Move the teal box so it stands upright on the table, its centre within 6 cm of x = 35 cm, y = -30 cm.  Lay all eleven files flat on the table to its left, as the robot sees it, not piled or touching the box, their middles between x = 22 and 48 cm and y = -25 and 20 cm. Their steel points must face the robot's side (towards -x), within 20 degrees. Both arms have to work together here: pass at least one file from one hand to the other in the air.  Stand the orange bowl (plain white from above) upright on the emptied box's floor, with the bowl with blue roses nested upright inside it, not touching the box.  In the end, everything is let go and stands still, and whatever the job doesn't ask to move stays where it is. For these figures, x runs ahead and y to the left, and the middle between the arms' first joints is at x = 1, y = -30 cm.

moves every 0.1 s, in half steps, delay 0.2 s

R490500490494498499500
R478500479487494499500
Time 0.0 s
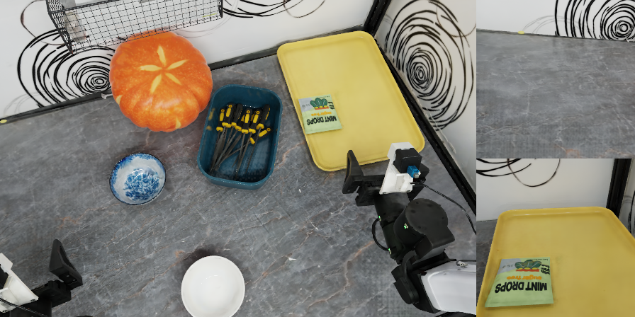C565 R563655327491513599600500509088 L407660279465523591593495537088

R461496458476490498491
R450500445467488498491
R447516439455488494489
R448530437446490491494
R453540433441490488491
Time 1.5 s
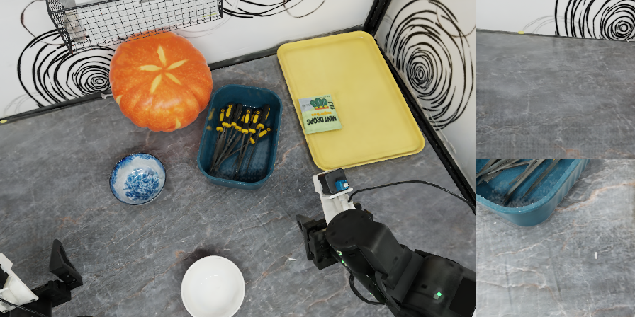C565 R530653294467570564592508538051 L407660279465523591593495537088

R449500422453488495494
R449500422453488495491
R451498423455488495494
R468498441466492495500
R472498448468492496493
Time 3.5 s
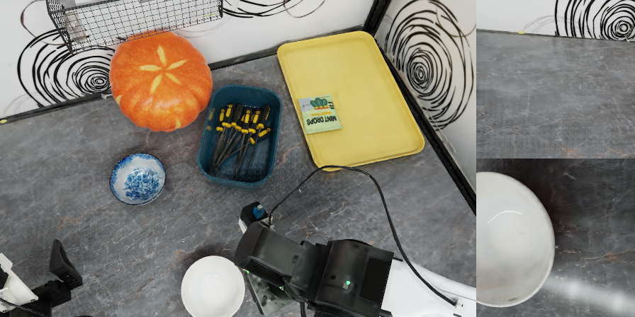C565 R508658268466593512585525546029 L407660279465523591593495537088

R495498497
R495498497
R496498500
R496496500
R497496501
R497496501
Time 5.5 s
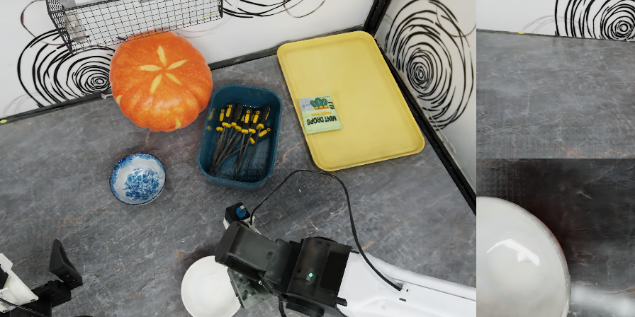C565 R501667271466593511585526545028 L407660279465523591593495537088

R487552511
R492544510
R502528505
R507520504
R513516501
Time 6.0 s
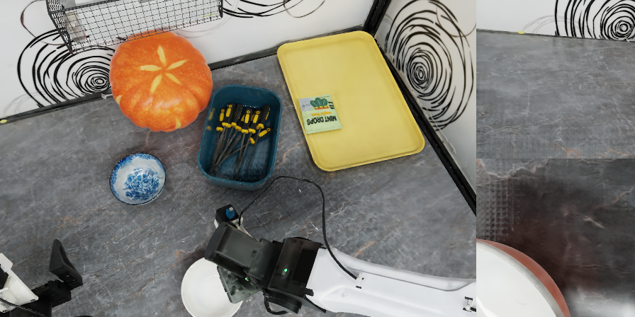C565 R496676273465593512585527545028 L407660279465523591593495537088

R516518500
R517518498498498495500
R519518499498498495500
R516516500498498495471
R511510501499498497471
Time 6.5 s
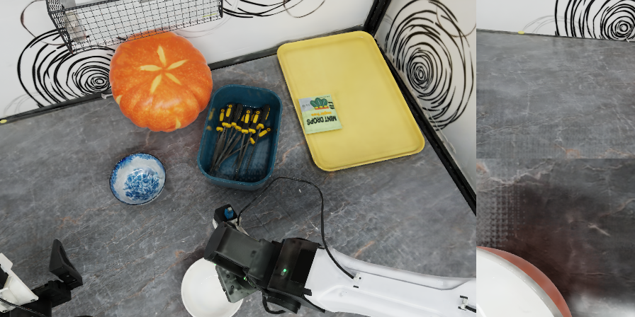C565 R496677273464592512585527546028 L407660279465523591593495537088

R504504500499498497490
R504504500
R504504500
R504504500
R504504500
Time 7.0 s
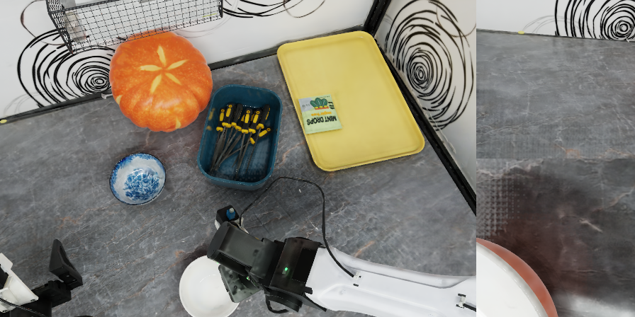C565 R497678273465593511584527547005 L407660279465523591593495537088

R504504500
R504486500
R504468500
R504450500
R500434500
R492438502502500505496
R484442505505500512496
R480448507506500515496
R477448508506500517496
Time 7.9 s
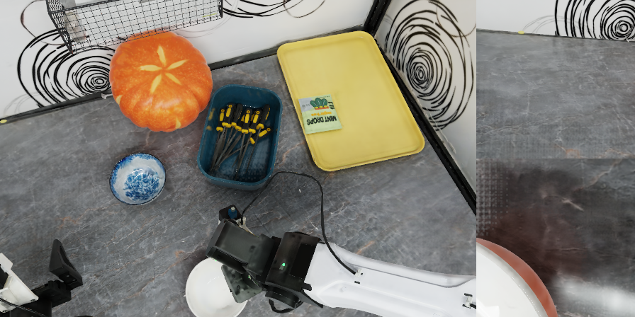C565 R500676272472596509586521546005 L407660279465523591593495537088

R473448508506500517496
R472448510507500520496
R473452508506500517496
R478468506505500512496
R485486503501500507496
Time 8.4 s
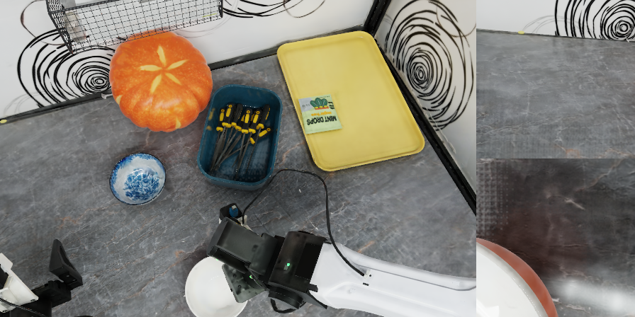C565 R500674272471595509586522546005 L407660279465523591593495537088

R493500501
R496504498
R497504501
R497504501
R498504499
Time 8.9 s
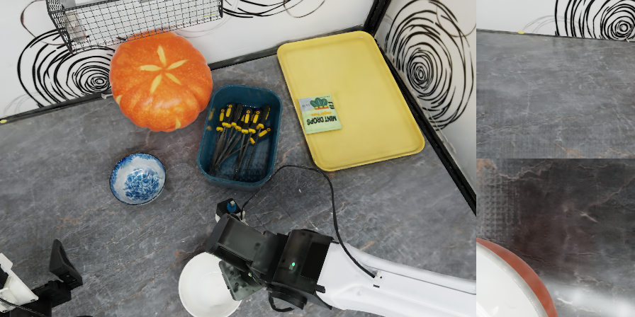C565 R498669273466593511585525547005 L407660279465523591593495537088

R500504500
R501506498
R501506498
R503506499
R503506499
R503506499
R528504499
R550502500
R575498500
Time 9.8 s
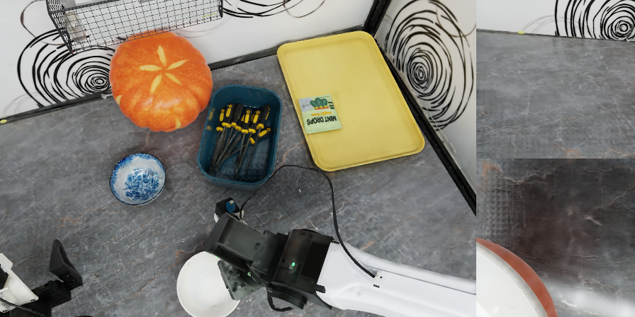C565 R497669274465593511584526547005 L407660279465523591593495537088

R584484501
R583478498
R587486495
R590496490500494496496
R593502489498494495496
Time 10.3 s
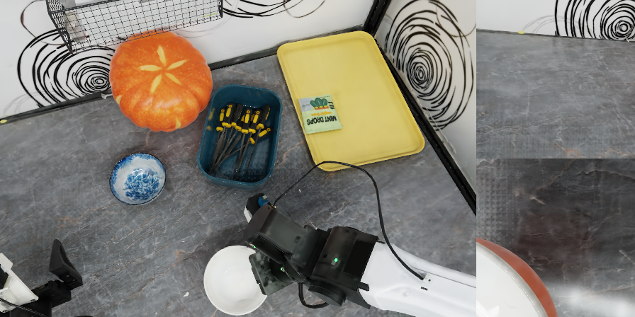C565 R511668276464592513586527544005 L407660279465523591593495537088

R592502487498492495496
R592504487498492495496
R590506486497490494496
R587510484496490495496
R563510480496488495496
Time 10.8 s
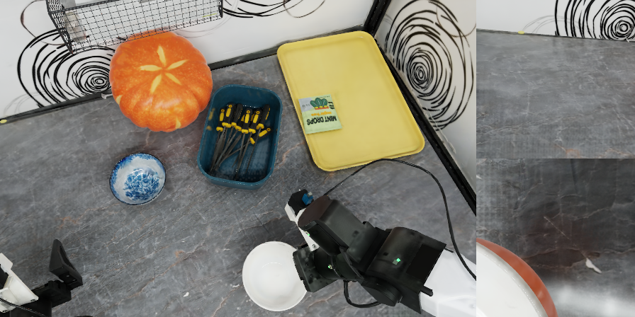C565 R528667277464592515586527543005 L407660279465523591593495537088

R549522477494488494496
R538530477493488496496
R535536478493490496496
R523534483496492498496
R507526488499490502496
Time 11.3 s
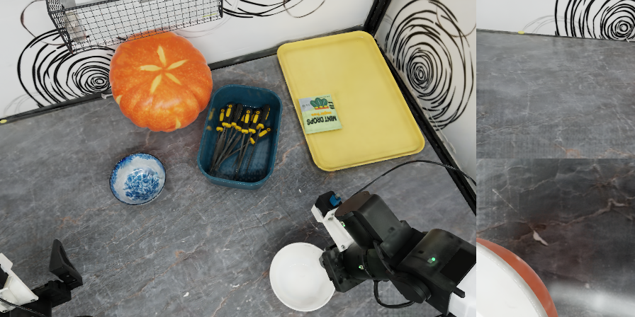C565 R539670277466593514587525543005 L407660279465523591593495537088

R498520492501492503496
R498518495501494503496
R498520495
R499522493
R500524491
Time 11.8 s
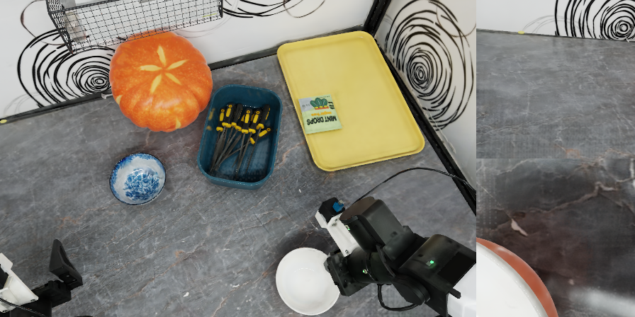C565 R541675276466593513586525545005 L407660279465523591593495537088

R500518491
R500514491
R500508491
R501508489496496500496
R502508488496496500496
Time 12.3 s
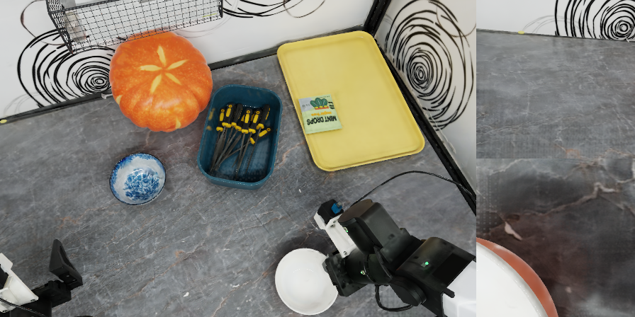C565 R541677276466593514586525545005 L407660279465523591593495537088

R502508488496496500496
R503508490
R501504494
R500502496
hold
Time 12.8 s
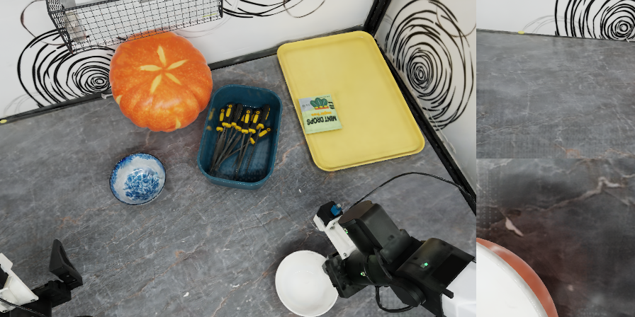C565 R541678275465593512585526546005 L407660279465523591593495537088

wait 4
R503502499498500499514
R503502499498500499514
R503500499498500499511
R504502500
R504502500
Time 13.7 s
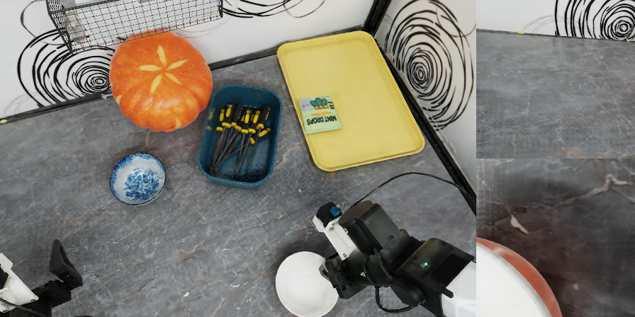C565 R541678275464593511584527546017 L407660279465523591593495537088

R504502500
R504502502
R504502502
R515470497
R526440494
R526408507507504499500
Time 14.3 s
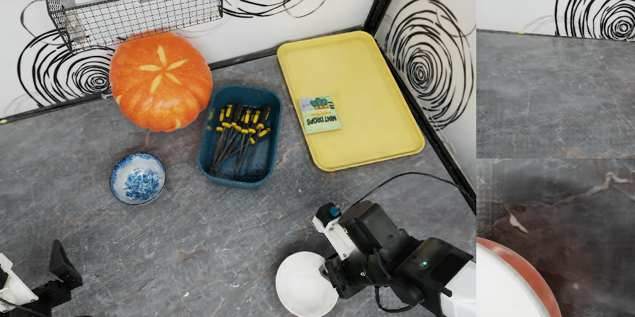C565 R541678275465593510585527546017 L407660279465523591593495537088

R522392519509508500500
R507424536513516498500
R495458550514526496500
R483486564518532496505
R469490581523536499505
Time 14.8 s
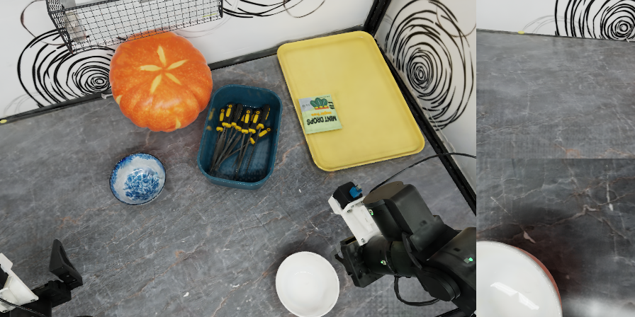C565 R543662280464591520587525543017 L407660279465523591593495537088

R458478598531538506505
R453470609536540509500
R452466613537542511500
R452466613537542511500
R450464612539540512500
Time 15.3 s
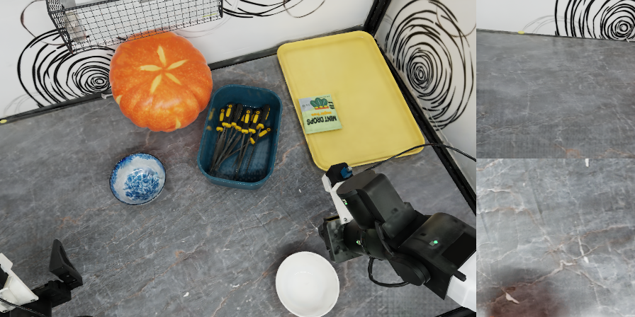C565 R540664290472591532593518531024 L407660279465523591593495537088

R451462610540540511500
R451460610540540511506
R453460611540542511506
R455460610541542513506
R458462605539540512500
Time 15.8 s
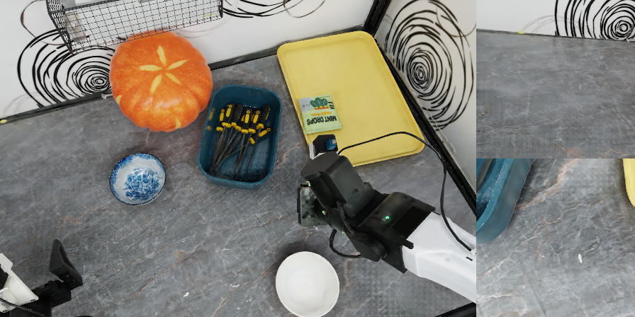C565 R531663310482583553598514512028 L407660279465523591593495537088

R468464578533532511500
R471462569531528510500
R473464561528526511500
R472468560526524510500
R475472553523522508500
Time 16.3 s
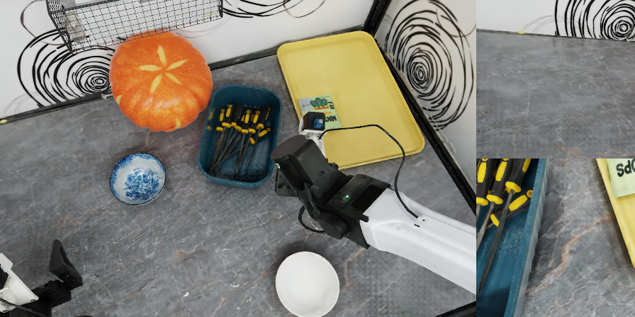C565 R525662324491573568599514497032 L407660279465523591593495537088

R481472538518518508500
R484472532518516510500
R484474530516514509500
R482478529517514507500
R482480529515512506500
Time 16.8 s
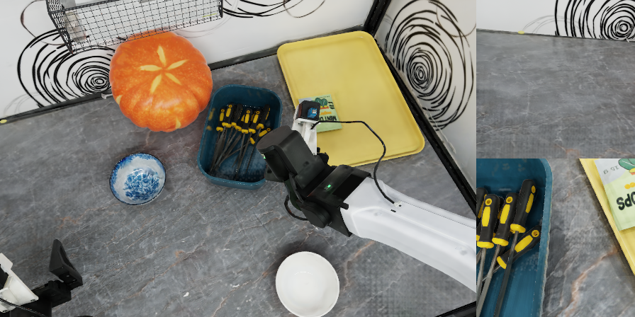C565 R523660331497568573598516490032 L407660279465523591593495537088

R482480529515512506500
R482478529514512508500
R485478524514510508500
R486480517512508507500
R489480512511508506500
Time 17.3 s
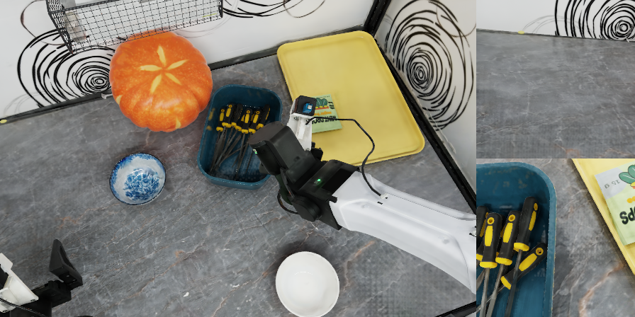C565 R521660334500565576598516486032 L407660279465523591593495537088

R489482512510506508500
R488482509510506508500
R488484509508506507500
R489486508508504507500
R494490506505504503500
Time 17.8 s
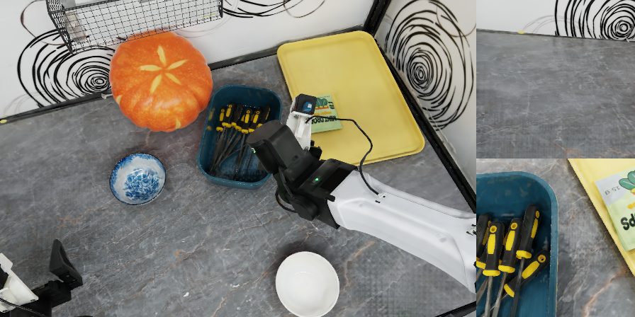C565 R521659335500563577597518485032 L407660279465523591593495537088

R498496504
hold
hold
hold
hold
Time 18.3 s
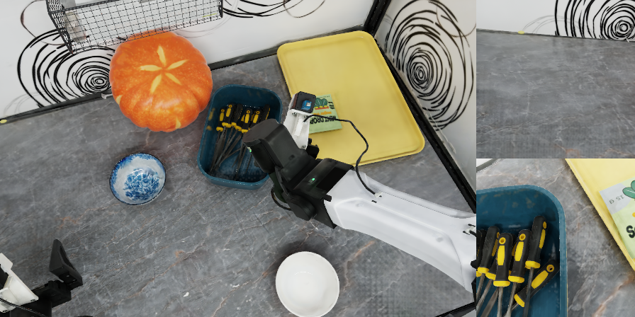C565 R520658337501561579597520483032 L407660279465523591593495537088

R501508503490496501500
R500516509480494503500
R501528514465492506500
R505542516453490506500
R509556512442488507500
R507564504437486506500
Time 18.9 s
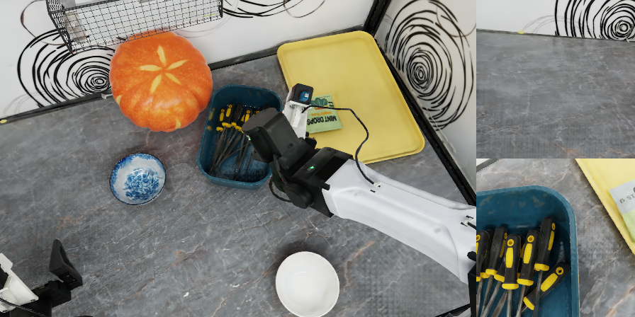C565 R518657340498565576596522484032 L407660279465523591593495537088

R504566493434484507500
R503566486434482507500
R501568482440482506500
R501572482447482505500
R498576478453484502500
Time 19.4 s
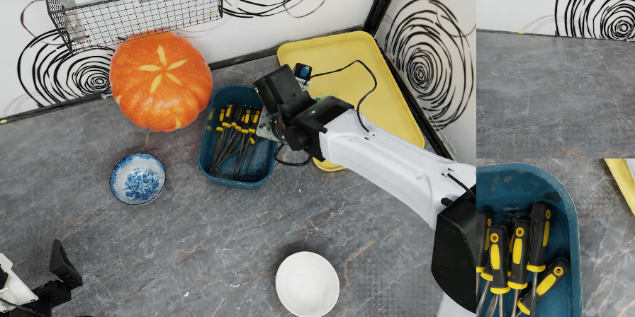C565 R518665347491584553595523480032 L407660279465523591593495537088

R498572478460484503500
R500554479469488503500
R503532479478490502500
R506514481486492501500
R504506484488492500500
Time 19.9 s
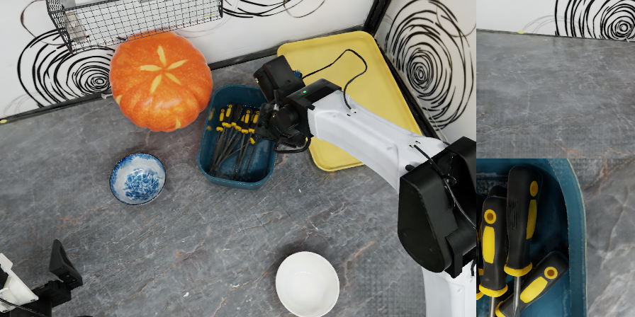C565 R517676348486593534596521480032 L407660279465523591593495537088

R506506485488494500500
R506506485490494501467
R507510483489494499467
R505510487491496500487
R504510489493498501495
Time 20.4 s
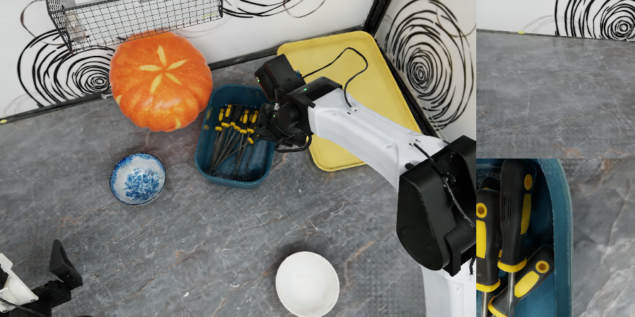C565 R517676347486594532596521481012 L407660279465523591593495537088

R504510489493498501495
R504510489494500499495
R504496484494500499495
R504482480
R506470476
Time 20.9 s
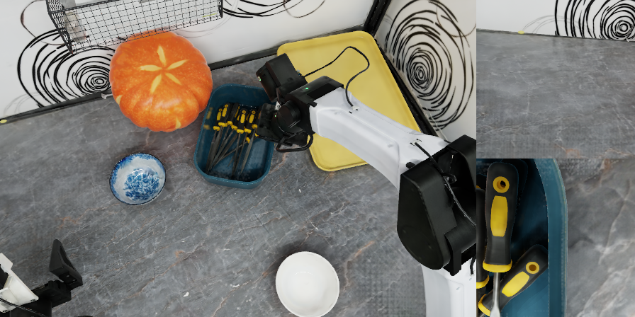C565 R517676347485594531596521483006 L407660279465523591593495537088

R507458470
R507458472
R506458476
R503460486
R500460491
R499460493
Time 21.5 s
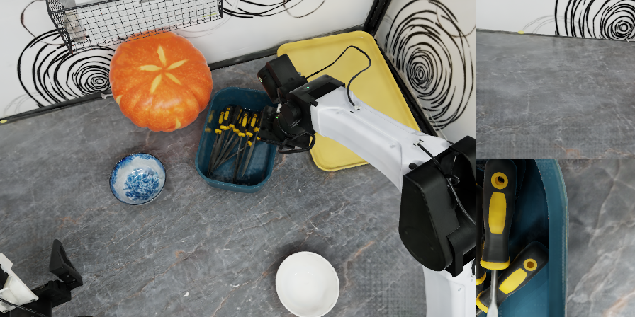C565 R519676344486595527597519483006 L407660279465523591593495537088

R498462499507502504495
R493468508509502505495
R489472517512502507495
R486476522514502508495
R486480522512502507495
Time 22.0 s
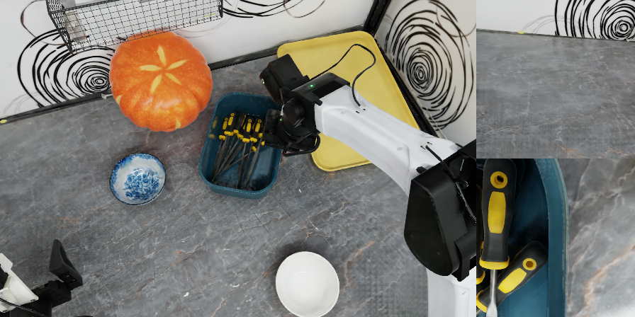C565 R521674340489597522597515482006 L407660279465523591593495537088

R486484522512500507495
R488492518509500505495
R491494511505500503495
R496496507
R498498504
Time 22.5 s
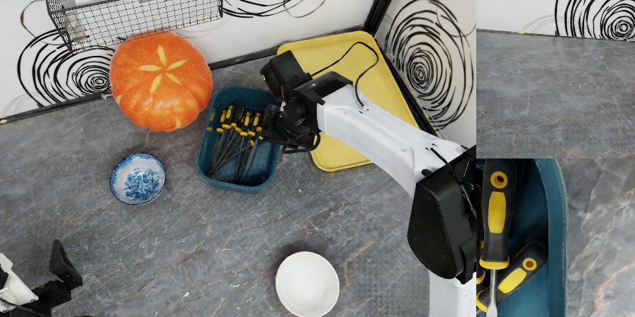C565 R520672342486595527596519482006 L407660279465523591593495537088

hold
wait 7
R493498480
R487500457500498500495
R481502430
R480502411498496499495
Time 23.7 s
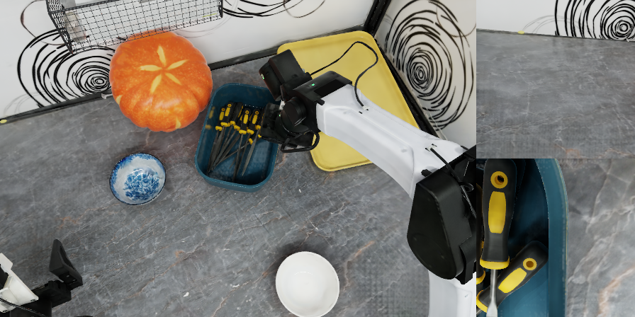C565 R519671342486595528596520482006 L407660279465523591593495537088

R481504410
R484506413500498500495
R486508417
R488510418500502500495
R488510418500502500495
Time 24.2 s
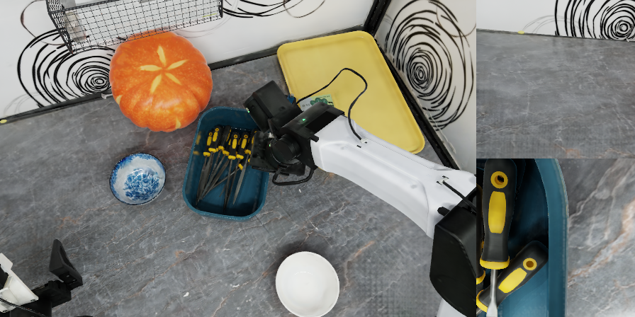C565 R514670327484595527597520486006 L407660279465523591593495537088

R488510418
R490510419501502498495
R491512422
R499512447
R504516456499504497495
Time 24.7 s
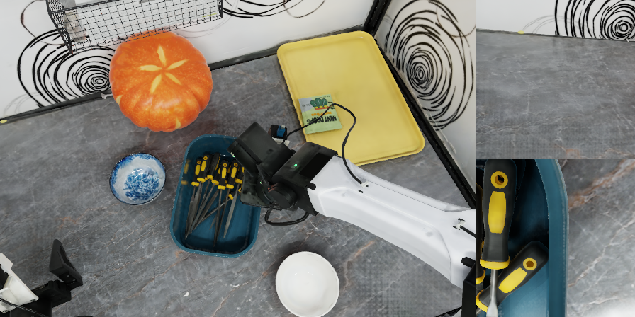C565 R508669308482595527597521490006 L407660279465523591593495537088

R507520463500504496495
R508522461500504496495
R508520461500502496495
R508524473
R512528486500504496495
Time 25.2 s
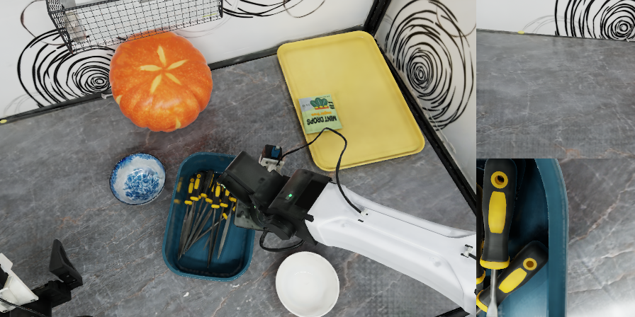C565 R506670299481595526597522490006 L407660279465523591593495537088

R512532495501504494495
R512534495501504494495
R513538493501504494495
R514544492499502493495
R517542494499502493495
